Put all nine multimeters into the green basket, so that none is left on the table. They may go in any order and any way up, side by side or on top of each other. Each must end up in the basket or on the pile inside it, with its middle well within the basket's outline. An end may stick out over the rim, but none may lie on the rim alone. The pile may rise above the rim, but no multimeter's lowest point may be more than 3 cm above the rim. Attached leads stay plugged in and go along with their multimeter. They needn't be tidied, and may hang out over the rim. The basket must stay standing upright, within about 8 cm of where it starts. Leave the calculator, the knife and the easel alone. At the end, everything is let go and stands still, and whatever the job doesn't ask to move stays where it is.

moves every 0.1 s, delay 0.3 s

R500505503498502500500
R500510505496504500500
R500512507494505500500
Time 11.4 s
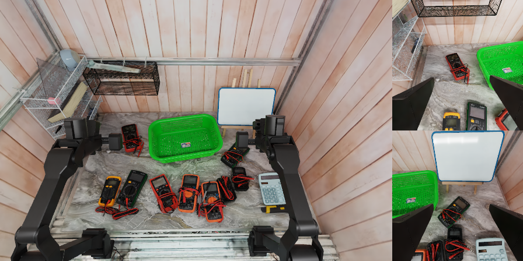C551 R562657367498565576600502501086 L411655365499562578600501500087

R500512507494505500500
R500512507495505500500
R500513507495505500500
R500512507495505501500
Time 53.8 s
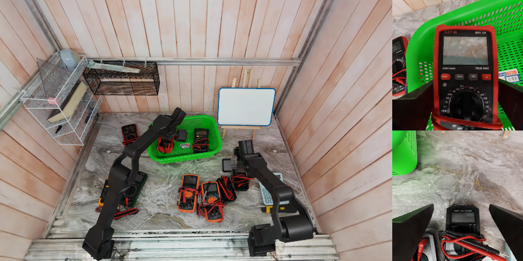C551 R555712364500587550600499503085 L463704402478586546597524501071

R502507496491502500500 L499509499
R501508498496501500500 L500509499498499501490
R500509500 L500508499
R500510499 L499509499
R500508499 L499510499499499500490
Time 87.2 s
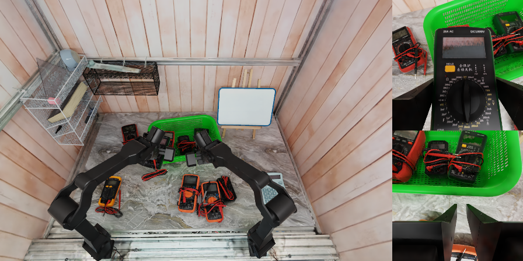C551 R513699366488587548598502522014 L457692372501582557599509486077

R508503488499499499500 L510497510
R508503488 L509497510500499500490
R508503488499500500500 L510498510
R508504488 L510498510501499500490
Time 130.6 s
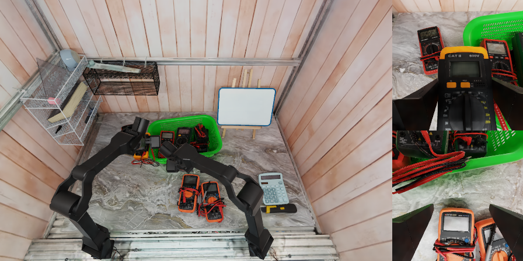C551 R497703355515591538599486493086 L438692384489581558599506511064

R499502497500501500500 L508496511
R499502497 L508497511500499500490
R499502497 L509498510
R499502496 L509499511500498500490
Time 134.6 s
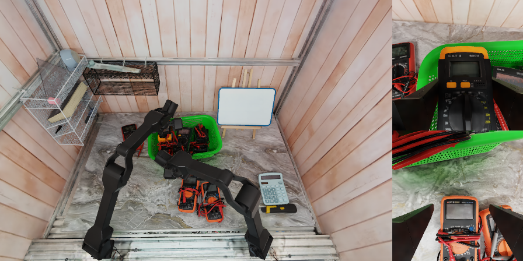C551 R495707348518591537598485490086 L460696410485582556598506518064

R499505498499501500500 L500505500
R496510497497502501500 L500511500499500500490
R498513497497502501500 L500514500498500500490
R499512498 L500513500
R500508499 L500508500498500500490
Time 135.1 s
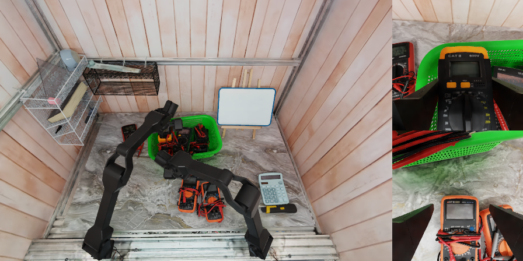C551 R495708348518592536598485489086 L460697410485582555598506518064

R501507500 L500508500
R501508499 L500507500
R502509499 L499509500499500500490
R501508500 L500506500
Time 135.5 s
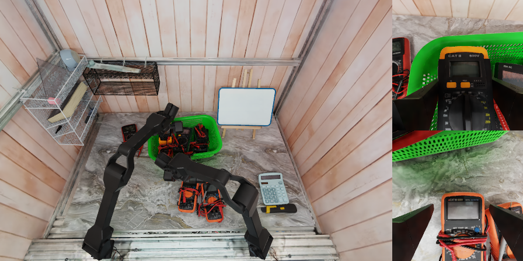C551 R495712347518592533598485488086 L460702410485583553598506518064

R501507500 L500504501499500500490
R500505500 L500505500
R501504499 L500504500
R500504500 L501504499499500499490
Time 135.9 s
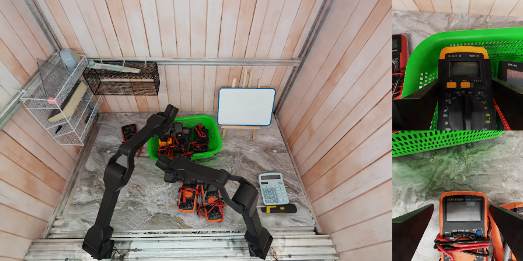C551 R495715347518592534598485488086 L459705410485584552598507518064

R501505499 L501503500
R501506499 L501503500
R501506500 L500504500
R501507499 L500505500499500500490
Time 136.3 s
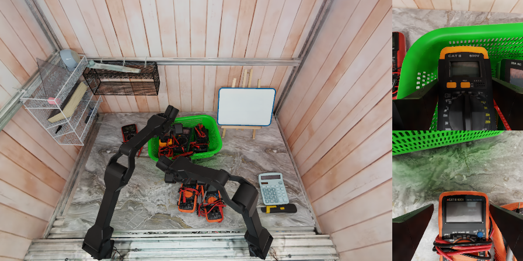C551 R495716347518592534598486488086 L459706410485585551598506518064

R501508499 L500504500
R502509499 L501503500
R500500500500500500500 L500500500
R500500500500500500500 L500500500
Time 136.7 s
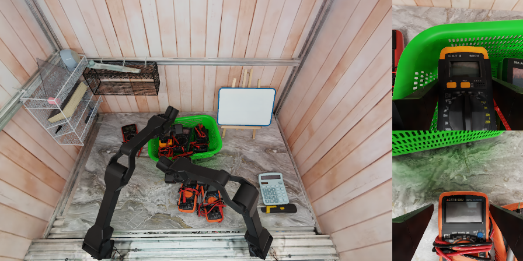C551 R496716347518592535598486488086 L459708410485585551598506518064

hold
R501502500
hold
hold
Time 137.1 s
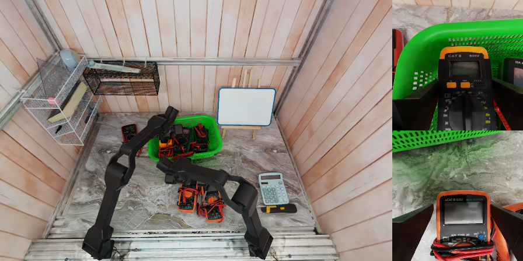C551 R496718346518592534598485488086 L459708410485585551598506518064

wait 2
R499499501 L501502499
R497500500500498500500 L501503500
R496500500 L500504500
R496500501500498500500 L500505500498500500490
R495500501500498500500 L500506500
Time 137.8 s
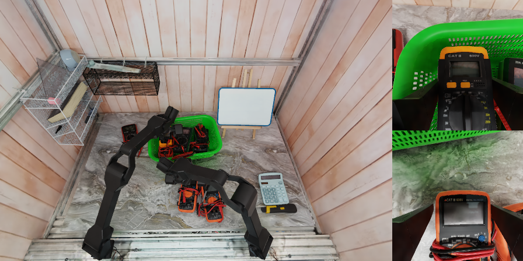C551 R496718347518592534598485488086 L459708410485585551598506518064

R495500501500497500500 L501506499
R496501500 L501507499
R497502500500498500500 L501508499498500499490
R498503499 L501507499
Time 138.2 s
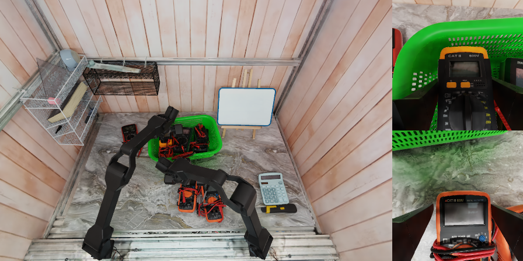C551 R494718347518592535598484491086 L459709410485585550598506518064

R499504499500498500500 L501506499
R500505499 L500506499
R500504499499498500500 L500506499
R501504499 L501506499
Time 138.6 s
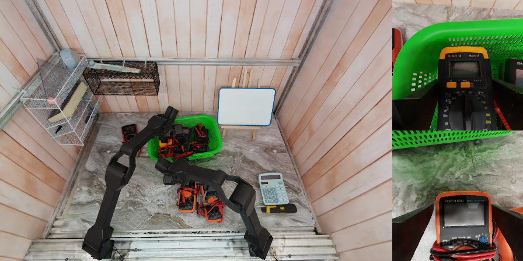C551 R494719347517592535599485493086 L459709410485585550598506519064

R501504499499498500500 L500506498
R501505499 L500505499
R500504499 L501506499
L500506499
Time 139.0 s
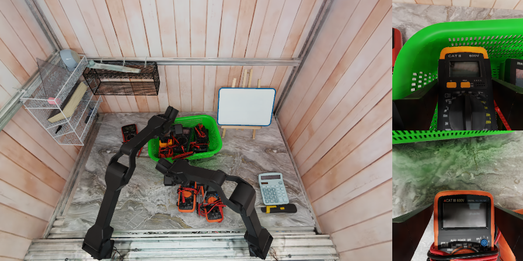C551 R494721347516592535599485495086 L459709410485585550598506519064

L500505499
L500506499
L500506499
L500506499
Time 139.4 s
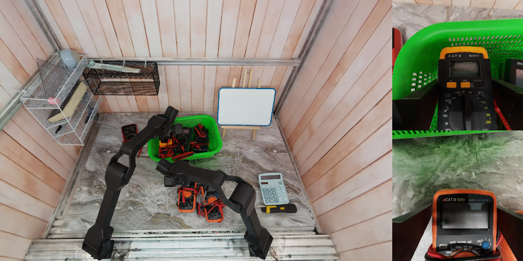C551 R494722347516592535599485497086 L459709410486585550598506519064

L500505499
L500506499
L500506499
L500505499
L500506499
L500506499
L500506499
L500506499
R500500500500499500460 L500506499499501500514
R500499500500499501460 L500505499499501500513
R500500500500500501460 L501506498499500500513
R501500500500500500460 L500503499
R500499500500500500460 L499494499
L499488499
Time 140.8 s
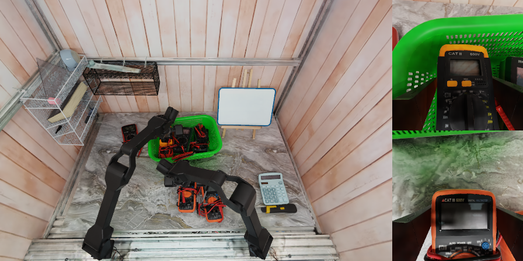C551 R494722347515593535599485497076 L460711410487586549598505517077

R495497502 L500486498
R491494505 L501485498
R490492507 L500485498
R490491507 L501484498501500500500
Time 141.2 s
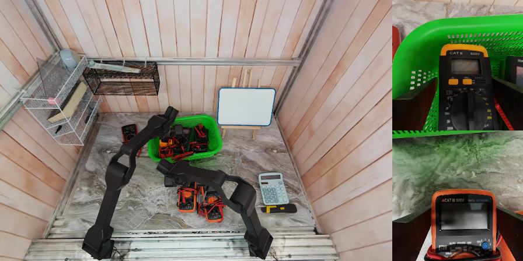C551 R494722347515593535599485497076 L459709410486586549598506518077

R492490506 L500485498502500500500
R494489506 L500485497
R496488505501500500490 L500486497502500500500
R498486504 L501486497503500500500
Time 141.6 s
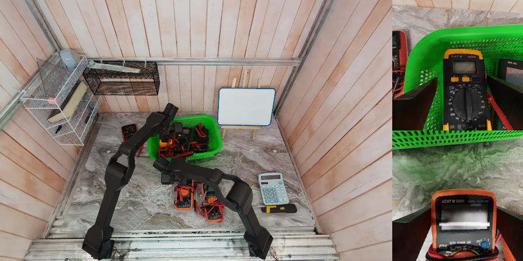C551 R490719349515593534599485497076 L459703409486586549598506518077

R499486504 L500486497503500500500
R499486504501500500490 L500485497503500500500
R499485504 L501486497
R499485504502500500490 L500486498502500500500
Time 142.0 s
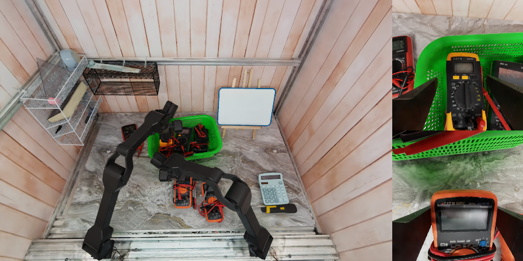C551 R488715350515592535599485497076 L459698408486584552598505518077

R499487503 L501491498
R499490502 L501496499
R499492502
R500493502
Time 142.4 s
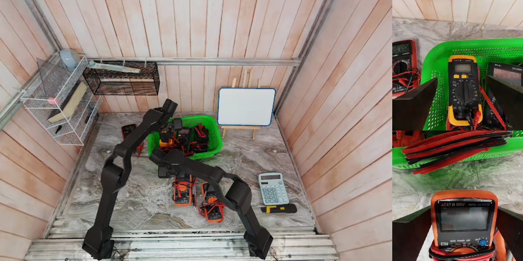C551 R488710352515592536599485496076 L460692407486583554598505518077

R500493502
R500493502
R499494502
R500494502
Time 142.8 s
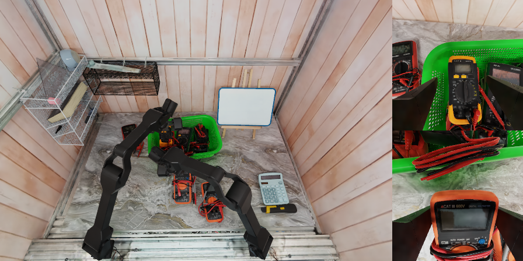C551 R488706353515592537599485497076 L460692407486583554598505518077

R500495502
R500495502
R499495502
R500495501501499500490
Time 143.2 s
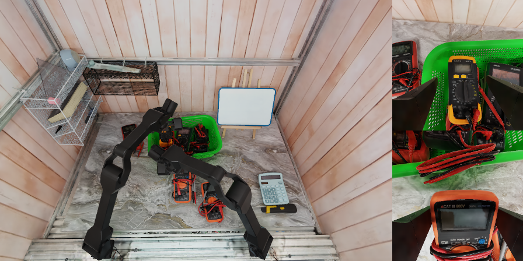C551 R487704353515592537599485497076 L460692407486583554598505518077

R500495501
R500494501
R499494502
R499495502
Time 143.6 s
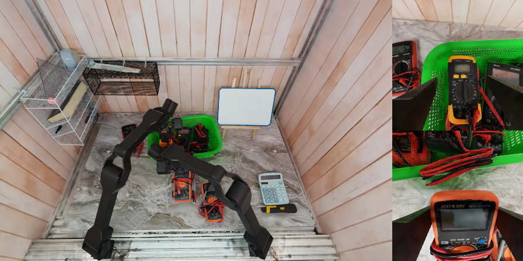C551 R487703354515592537599485497076 L460692407486583554598505518077

R500497501
R500498500
hold
hold
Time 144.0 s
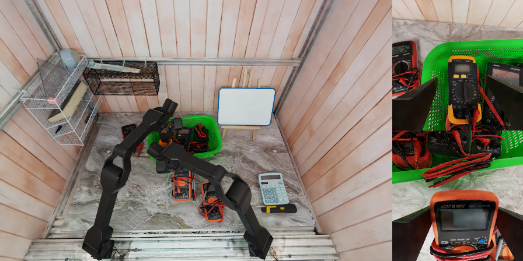C551 R487701354515592537599485497076 L460692407486583554598505518077

hold
R501494504502500501490 L494501501500500500509
R501490508 L489501502499499500509
R502488509502499501490 L485503503499498500505
R501488509502498501490 L486502503499498500500
R502489509502498501490 L487503502
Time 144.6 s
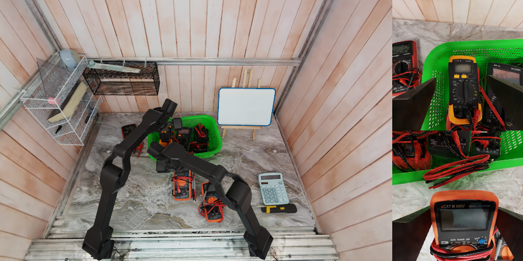C551 R487700355514591539599486497076 L458692407486583554598504519087

R501488509503498501490 L486501502498499500500
R501488509503499502490 L486502502498498500500
R501488509 L487501502
R501488509502499502490 L486502503499498500500
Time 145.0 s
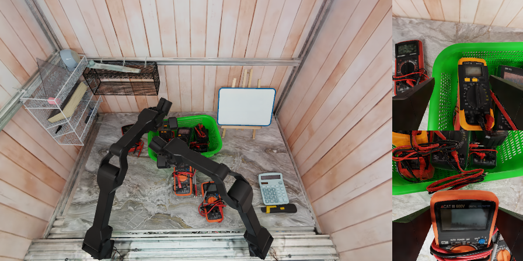C551 R488695359512590541599487499076 L452693408485584552598505521086

R501489509502498501490 L486502502
R501490509502498501490 L486501503499498500500
R501488510502498502490 L486503502498498500500
R501488509502499502490 L487502502
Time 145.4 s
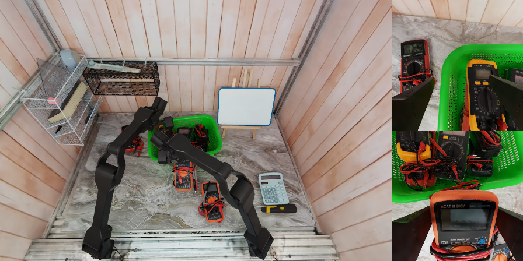C551 R488691362510589544599489500076 L447694409483585551597505523086

R501488509502499501490 L487502502499499499500
R501488509502498501490 L486502502498498500500
R502489509502499501490 L486501502
R501489509502499501490 L486502503499498500500
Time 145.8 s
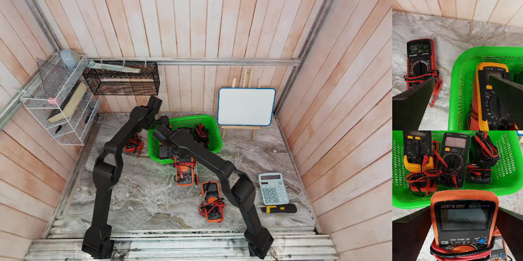C551 R489687366507588546600491502076 L442695409482586548597506525086

R501488509502499502490 L486503503
R501489509502498502490 L485502503499498499500
R501489509502498502490 L486502502498498500500
R500488509502499501490 L487501502
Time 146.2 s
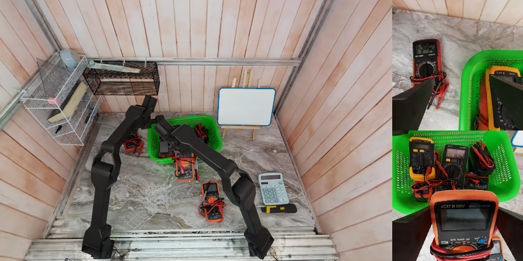C551 R489682369505587549600493504076 L436696410481587546596506528086

R501488509502499501490 L486502502498499500500
R501489508502499502490 L486502502498498499500
R501490509502499502490 L486501503
R501488509503499502490 L486502502499498500500
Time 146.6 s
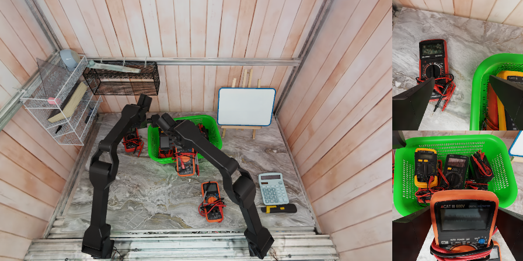C551 R489678373502586551600495506076 L430697411480588544595506530086

R501487509503498502490 L486503502
R502489509503498501490 L486503502499499500500
R501488509503499501490 L487505502498499499500
R501489509504499502490 L488508502498498499500
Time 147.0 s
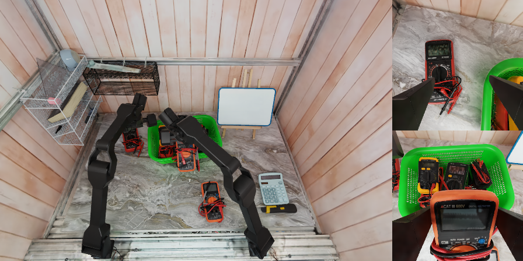C551 R490674377499585553600497507076 L425697412480588542594506532086

R501488510504499502490 L488509502
R501491511504498502490 L488509502499499500500
R502492512504498502490 L489509502499499500500
R502494513503498502490 L489508502499498500500
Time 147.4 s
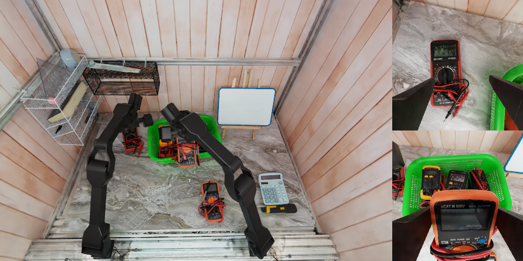C551 R490669381496582558600499509076 L419700413480590539594506534086

R502494513503498503490 L489509502
R502494514503498503490 L489509502499499500500
R501496514503498502490 L489508502499499500500
R501497508 L493505501
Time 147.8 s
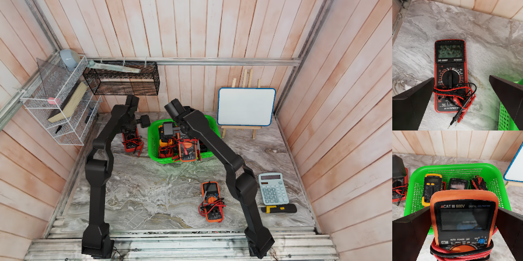C551 R491667386492579561599501512076 L415704413479590538593507536086

R501497507502499502490 L495504500499499500500
R501497508502499502490 L495504501
R501497509502499502490 L495504501
R501496508502499502490 L495503501
